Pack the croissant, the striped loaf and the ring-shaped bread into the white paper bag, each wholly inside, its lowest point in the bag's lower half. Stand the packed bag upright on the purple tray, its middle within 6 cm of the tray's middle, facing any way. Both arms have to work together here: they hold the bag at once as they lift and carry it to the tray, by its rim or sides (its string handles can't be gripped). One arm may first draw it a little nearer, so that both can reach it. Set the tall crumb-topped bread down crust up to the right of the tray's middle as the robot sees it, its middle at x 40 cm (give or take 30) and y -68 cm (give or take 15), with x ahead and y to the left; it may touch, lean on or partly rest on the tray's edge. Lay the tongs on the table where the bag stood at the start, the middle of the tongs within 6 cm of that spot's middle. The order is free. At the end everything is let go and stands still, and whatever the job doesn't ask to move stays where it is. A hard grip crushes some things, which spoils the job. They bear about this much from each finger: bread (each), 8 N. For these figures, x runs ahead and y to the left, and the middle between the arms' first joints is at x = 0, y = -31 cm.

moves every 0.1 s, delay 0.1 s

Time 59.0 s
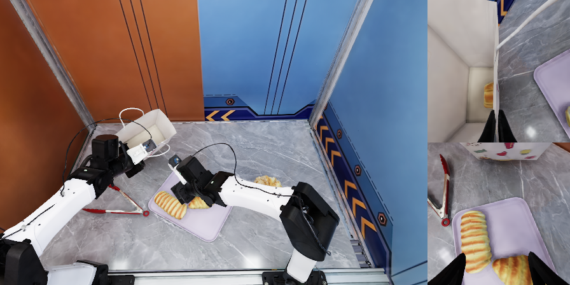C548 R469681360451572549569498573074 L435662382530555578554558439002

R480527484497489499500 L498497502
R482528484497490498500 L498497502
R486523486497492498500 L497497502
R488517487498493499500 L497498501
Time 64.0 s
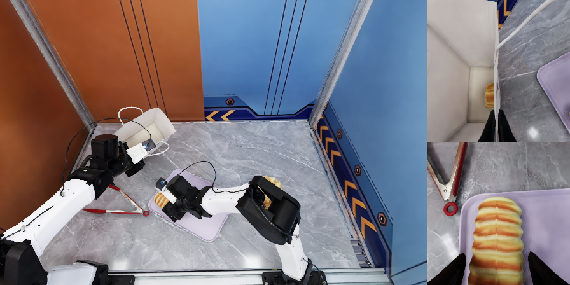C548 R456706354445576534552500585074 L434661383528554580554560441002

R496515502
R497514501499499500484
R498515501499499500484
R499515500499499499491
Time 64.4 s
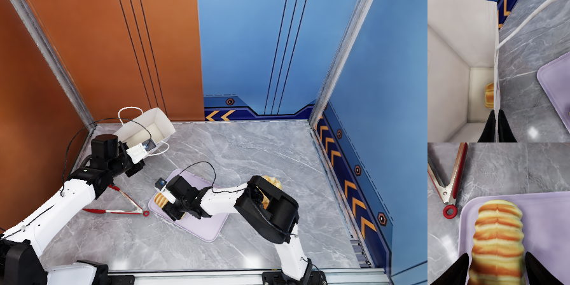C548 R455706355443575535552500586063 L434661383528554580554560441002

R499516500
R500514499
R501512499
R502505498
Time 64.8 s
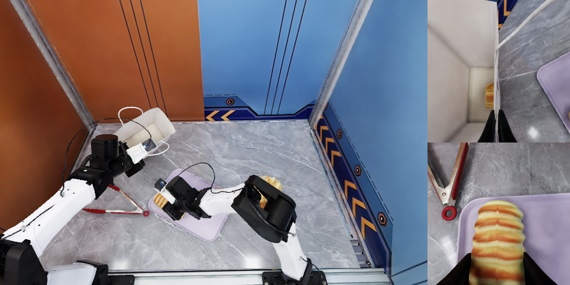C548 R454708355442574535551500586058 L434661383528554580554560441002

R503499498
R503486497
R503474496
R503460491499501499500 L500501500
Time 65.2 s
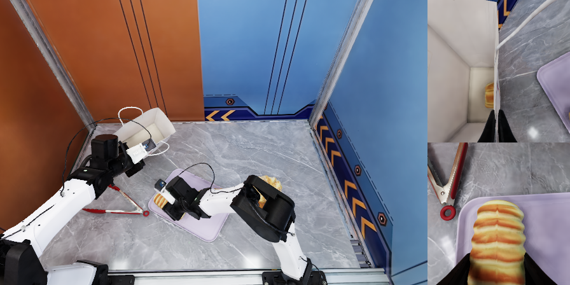C548 R454708355443575534551500586058 L434661383528554580554560441002

R503447487 L501502499501500501499
R501441489502502502500 L501502499
R498436485504502505500 L503504497503500502499
R498435483506503506500 L504504496505499503499
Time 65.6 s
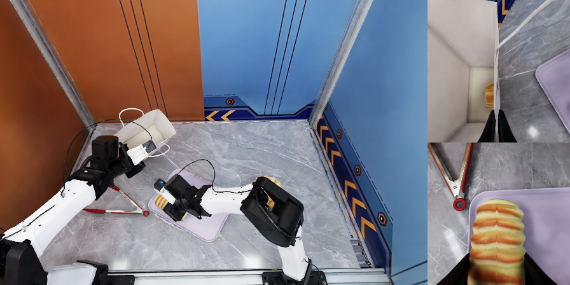C548 R456700350446578531550500587058 L434662382528554579553560440002

R502436480506504506500 L506506495507499504499
R502448487505505505500 L503503498505498503499
R507452486504505505500 L503504498506498502499
R511454483504506504500 L504506496508497503499
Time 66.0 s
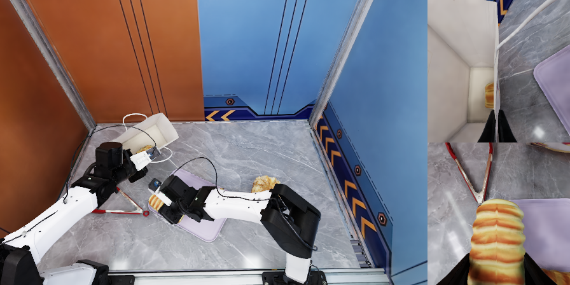C548 R456689344443575533549499587058 L436664380527552581550564442002

R514448477505506505500 L505509493509497504499
R511453481505505506500 L503506496507497503499
R514454482505506506500 L502506497507497502499
R519459483504507505500 L502508496508497502499
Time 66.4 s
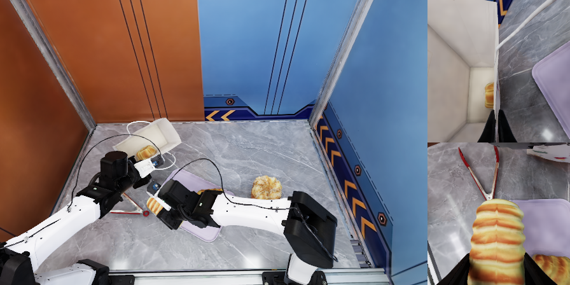C548 R458679337442573536550497587058 L438668377525548584547570446002

R523458478504507505500 L504511493510497503499
R519461482504505505500 L502508496507497502499
R520459483504506507500 L502509496508497502499
R524461484504507507500 L502510495508497502499
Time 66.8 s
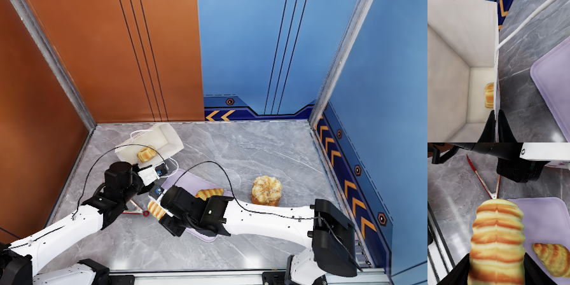C548 R462671330441571538551497586058 L440671374523542588544576452002

R527462481504507506500 L504513493509498503499
R529458479504506507500 L504516492510497503499
R532457481504507508500 L504519491511497503499
R530465486504507507500 L503517494510497503499
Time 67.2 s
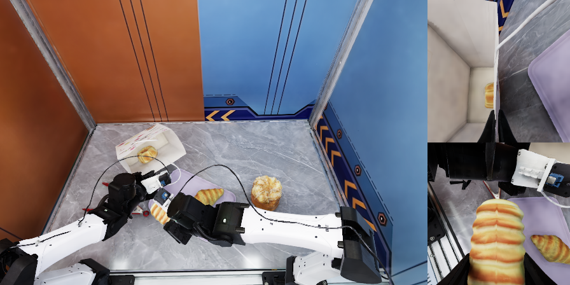C548 R468663322438568541552497585058 L442676371522535591540582459002

R529470491503507506500 L502515494510497502499
R526474495503508505500 L501514494509497501499
R520477503502508503500 L500512494508497501499
R514477509502508502500 L499508495507497500499
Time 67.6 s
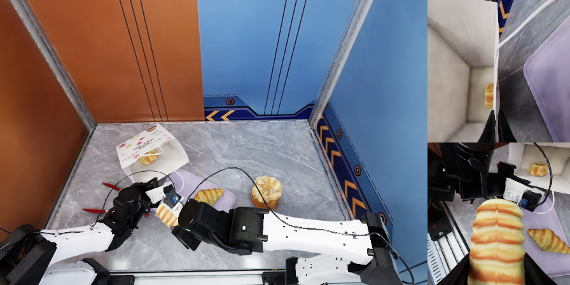C548 R474657318437565543555497584058 L444682368521528594535588466002

R504478525501510500500 L497503498504497499499
R494476537500511499500 L497500500503497498499
R489478547499512498500 L498499501502497498499
R493482532500508499500 L498499502501497498499
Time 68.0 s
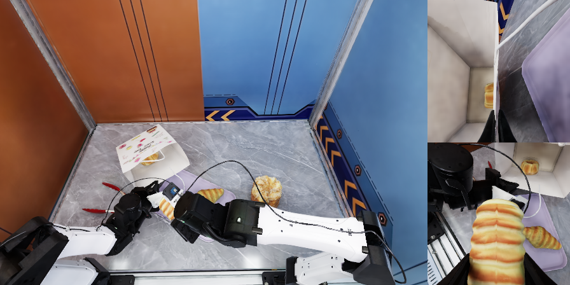C548 R473655325444568547561495579058 L444684366521524595533589470002

R496485529499505499500 L498499502501497498499
R497485531499505498500 L498499502501497498499
R492484540498506498500 L498499502
R495485534500506499500 L498500501
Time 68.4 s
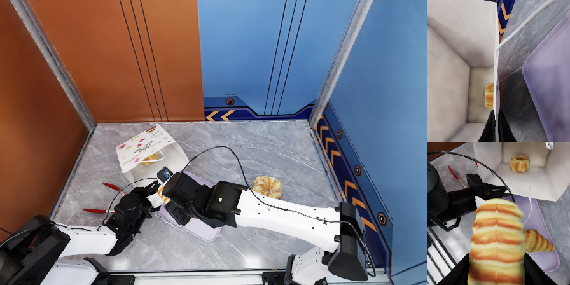C548 R470656336452573548566494575058 L444684366520524595534589471002

R498489529499504499500 L498500501
R501489526499503499500
R500487529499504500500
R501487528500504500500
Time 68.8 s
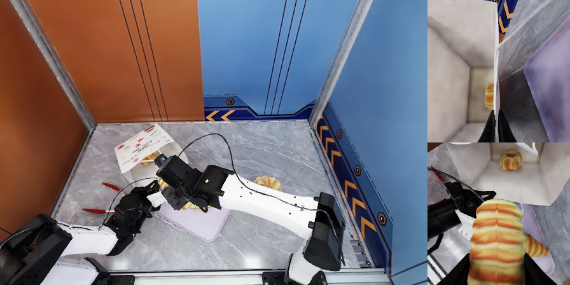C548 R468658346458577548569493572058 L444684367519523596536589472002

R502489521500503500500
R502489516500503500500
R503488514
R503487512501502501500
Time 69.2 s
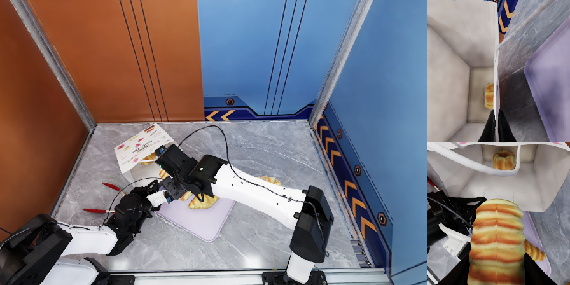C548 R467660352461579547571493570058 L444684367518523596536589472002

R503487511
R503487511501502501500
R502486511
R502485512502502501500
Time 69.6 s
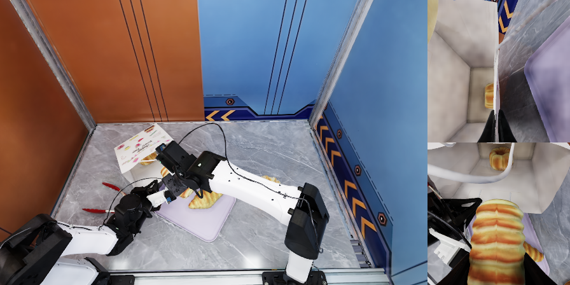C548 R467661355463581546572493569058 L444684367518523596536589472002

R502483509502502502500
R501482506503502502500
R502481504503501503500
R502482504503501503500
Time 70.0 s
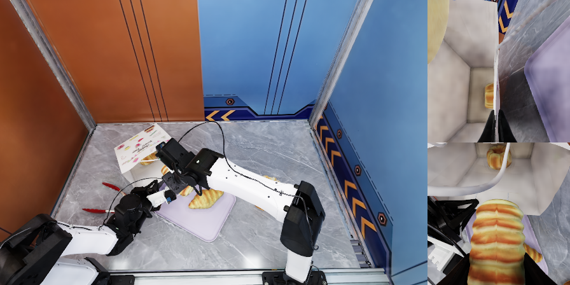C548 R467662357465582546572493569058 L444684367518523596536589472002

R501481504503501503500
R502481504503502503500
R502483503503502503500
R503488502503502502500
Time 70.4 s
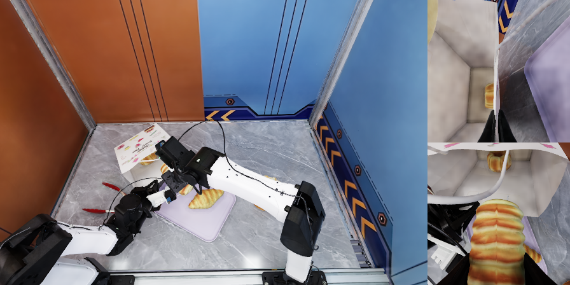C548 R467660357464581546572493569058 L444684367518523596536589472002

R503492501
R503492501
R503493500
R502493500
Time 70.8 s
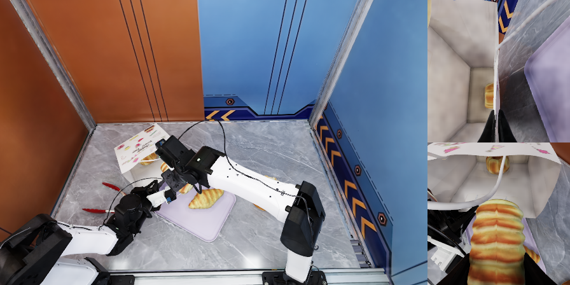C548 R467659358464580548573492568058 L444684367518522596536589472002

R501495499
hold
hold
R499503500
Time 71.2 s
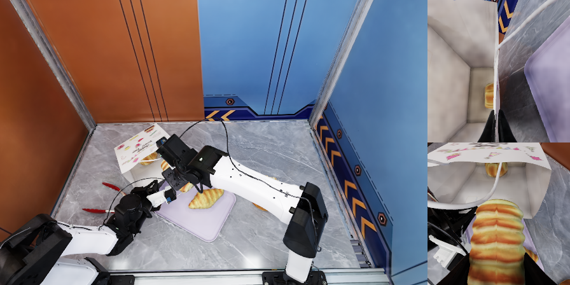C548 R468657358463579549573492568058 L444684367518523596536589472002

R499503500
R499502500
R499502500
R499502500
R499502500
R499502500
R499502500
R497504503
R495506506501500500500
R489511515503501499500
R483516524505502499500
R478523533505502498500
R474523538505502498500
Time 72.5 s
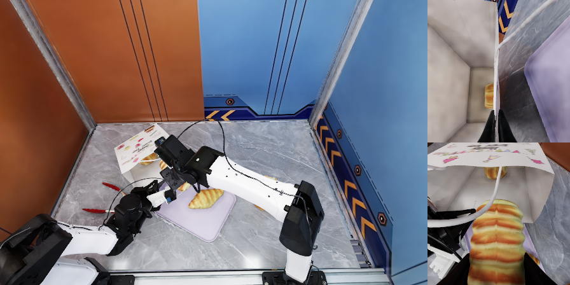C548 R465660360464578551574491566058 L444684367519523596536589472002

R473519541505501499500
R479511532505500501500
R482510526504499501500
R485509522503499500500
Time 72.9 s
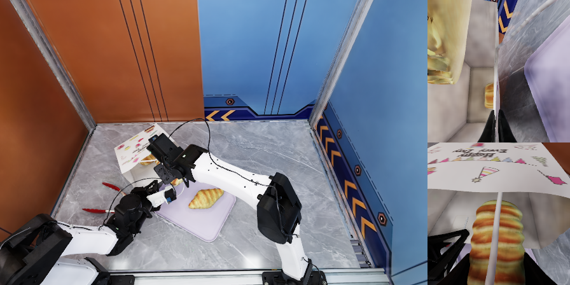C548 R458667370466578553576489565058 L444684367519523596536589472002

R483509524503499500500
R483513523
R486515521
R486515520
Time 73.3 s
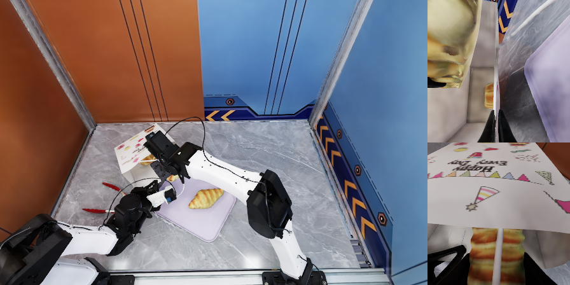C548 R454669375466576555576488564058 L444684367519523596536589472002

R488512518
R489511516
R492509512
R493508510
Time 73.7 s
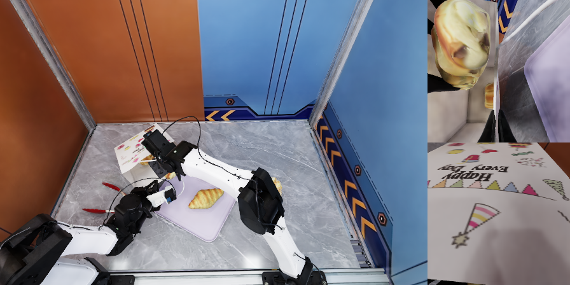C548 R451672380466576555576487564058 L444684367519523596536589472002

R494507507500498500516
R495506506500498500516
R496506505500498500509
R496507504
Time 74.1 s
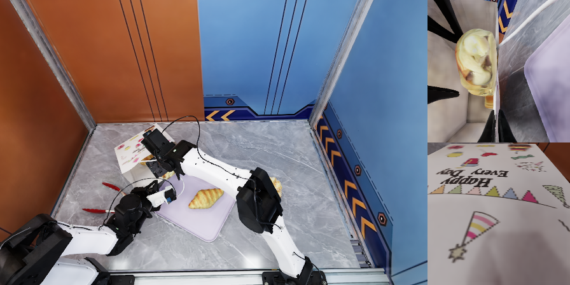C548 R451672381466576556576487564073 L444684367519523596536589472002

R496508504
R496508504
R498507502
R500504500
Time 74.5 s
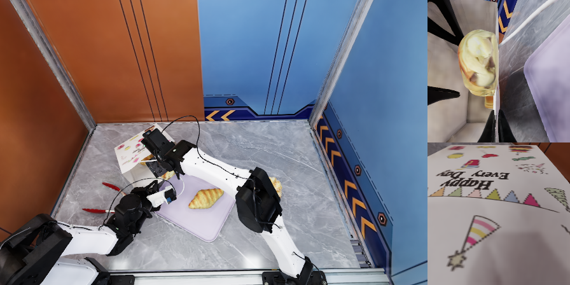C548 R450672381465576555575487564073 L444684367519523596536589472002

R504497494
R507494489
R514488480
R520480471
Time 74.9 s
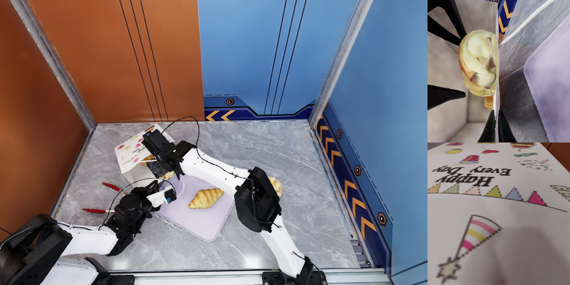C548 R451675381466577554575487565073 L444684367519523596536589472002

R519470473
R515467478503501503500
R516469473502501502500 L500500500500500501499
R523475467 L500500500499501501499
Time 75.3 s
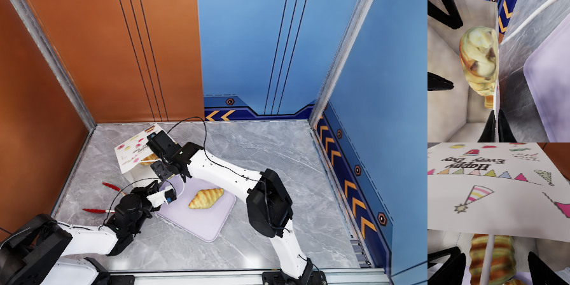C548 R456669376465576555575487565073 L444684367519523596535589472002

R528475462
R532472461500500499500 L501501500495503506499
R535470463500499499500 L502502500492505509499
R532478469 L502502500491506510499
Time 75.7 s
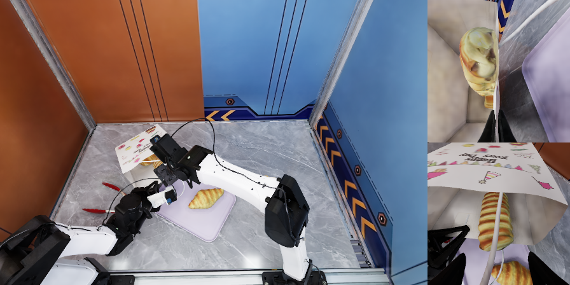C548 R462662367464576554574487566073 L444684366519526595533589469002

R532489478498495496500 L502503501493505509499
R531501485497490493500 L502503500494504508499
R533510490495482491500 L501502501496503505499
R535512495495478491500 L500501501497502504499
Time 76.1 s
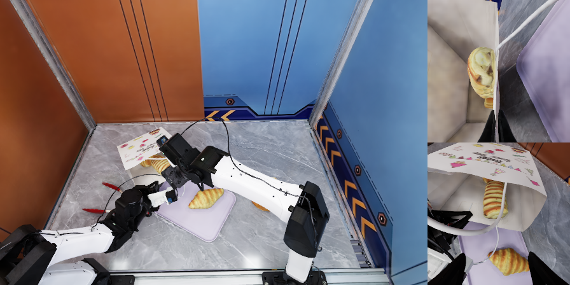C548 R469658362462577552570487571073 L444685366521533592525589462002

R534509496496474493513 L500501500498502502499
R531506492497470495513
R526506488497468496507
R522508486497467497500
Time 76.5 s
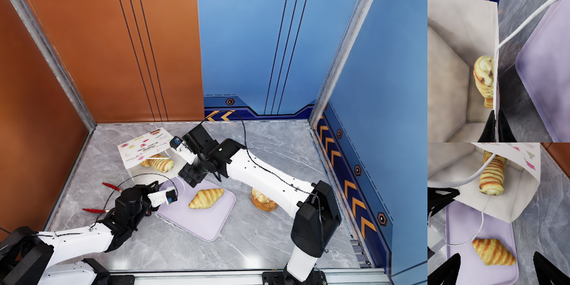C548 R480662366459581541553485583086 L444685366521534591523589461002

R516515484496467496500
R512522483495467495500
R507529482493467495500
R504538483491468494500
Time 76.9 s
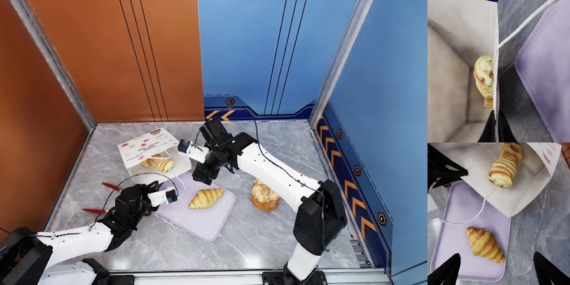C548 R486664367452583529528484595086 L444685366522535591522589460002

R504543484489468494500
R504540484489468496500
R504532485490469500500
R504527485490469502500
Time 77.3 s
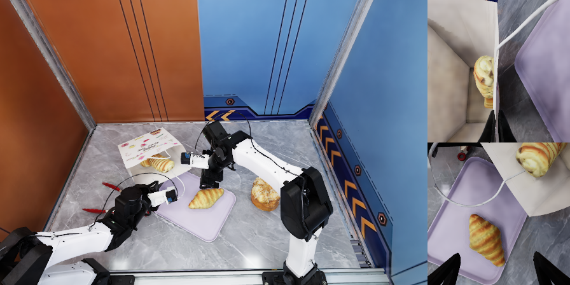C548 R487678367453588508500491600086 L444685366522535591522589460002

R504526484490469505500
R505525483489471507500
R504518481490478506500
R504513481490481507500
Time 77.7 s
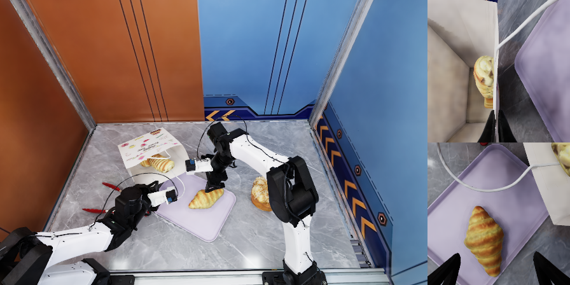C548 R489688368451587490474497597086 L444685366522535591522589460002

R502508481491483508500
R502508483491484509500
R504509483490486507500
R504508482490488507500
